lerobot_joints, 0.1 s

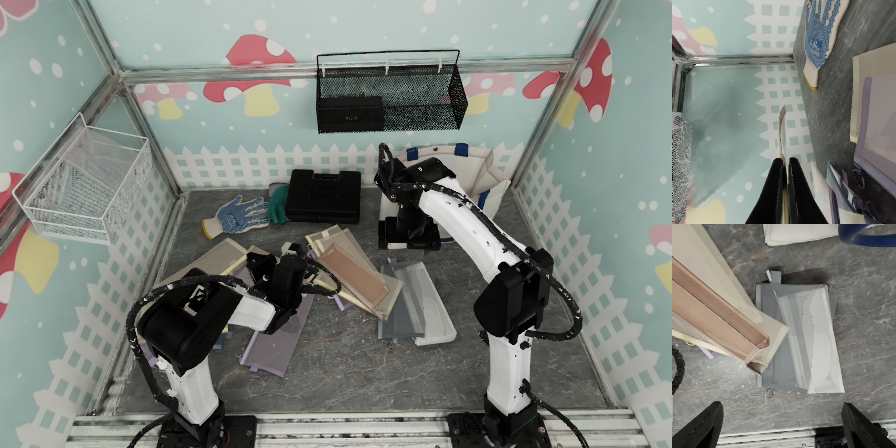R joints 29 115 119 -91 6 33, 340 -132 201, 9 -6 -99, -7 -100 6, 85. L joints -33 103 36 41 -68 66, 383 248 119, 77 61 -18, -13 -12 -98, 2. Camera -150 27 886, 64 0 -77, -1 -100 -1
{"right_j1.pos": 28.8, "right_j2.pos": 115.0, "right_j3.pos": 119.0, "right_j4.pos": -90.9, "right_j5.pos": 5.5, "right_j6.pos": 32.7, "right_grip.pos": 92, "left_j1.pos": -33.4, "left_j2.pos": 103.0, "left_j3.pos": 36.1, "left_j4.pos": 41.3, "left_j5.pos": -68.4, "left_j6.pos": 65.7, "left_grip.pos": 2}

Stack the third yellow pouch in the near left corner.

{"right_j1.pos": 36.4, "right_j2.pos": 124.3, "right_j3.pos": 128.5, "right_j4.pos": -87.9, "right_j5.pos": 11.2, "right_j6.pos": 14.4, "right_grip.pos": 94, "left_j1.pos": -29.8, "left_j2.pos": 103.5, "left_j3.pos": 42.4, "left_j4.pos": 6.9, "left_j5.pos": -77.9, "left_j6.pos": 39.3, "left_grip.pos": 0}
